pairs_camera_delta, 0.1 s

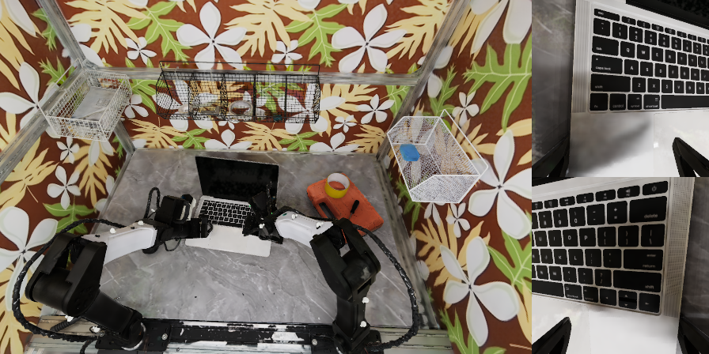R -19 198 936, -23 33 92, 95 28 14, 94. L -241 185 940, 33 17 93, 94 -11 -32, 94. Camera 888, 0 -61 -79

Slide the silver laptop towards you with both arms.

R: position x=-4 y=-10 z=-1 rotation rx=+1.6 ry=-1.6 rz=+0.6 grip=-1 | L: position x=+0 y=-3 z=+0 rotation rx=+0.8 ry=-0.1 rz=-0.1 grip=-1
